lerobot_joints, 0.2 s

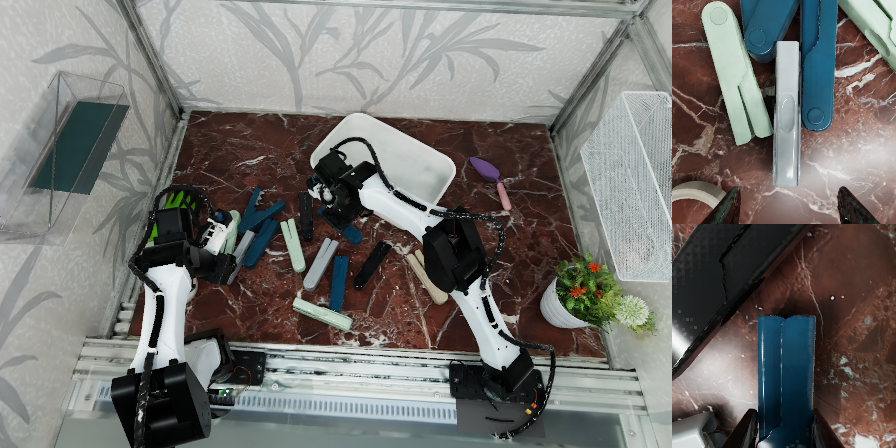R joints 44 139 120 -58 -2 -6, 369 62 32, 13 18 -97, 78 -63 -1, 30. L joints 17 55 38 -52 15 32, 210 322 96, 40 -14 -91, -32 -95 0, 60. Camera -134 45 950, 47 2 -88, 6 -100 1
{"right_j1.pos": 44.4, "right_j2.pos": 138.7, "right_j3.pos": 119.5, "right_j4.pos": -57.6, "right_j5.pos": -1.8, "right_j6.pos": -6.3, "right_grip.pos": 31, "left_j1.pos": 16.8, "left_j2.pos": 55.3, "left_j3.pos": 38.3, "left_j4.pos": -51.9, "left_j5.pos": 14.9, "left_j6.pos": 32.2, "left_grip.pos": 63}

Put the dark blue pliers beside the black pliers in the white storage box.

{"right_j1.pos": 43.7, "right_j2.pos": 138.0, "right_j3.pos": 134.7, "right_j4.pos": -72.6, "right_j5.pos": -1.3, "right_j6.pos": -4.3, "right_grip.pos": 19, "left_j1.pos": 16.8, "left_j2.pos": 55.3, "left_j3.pos": 38.3, "left_j4.pos": -51.9, "left_j5.pos": 14.9, "left_j6.pos": 32.2, "left_grip.pos": 62}
